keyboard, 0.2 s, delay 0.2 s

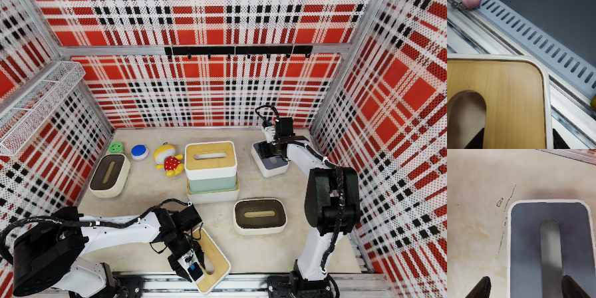R 187 670 554, -18 80 58, 95 -1 31, 63. L -93 747 98, 44 72 -53, -77 0 -63, 46. Camera 795, 0 77 64, 100 1 0

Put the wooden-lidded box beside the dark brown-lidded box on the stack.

R> a1 f13 w4 L> a1 r7 i1 x45
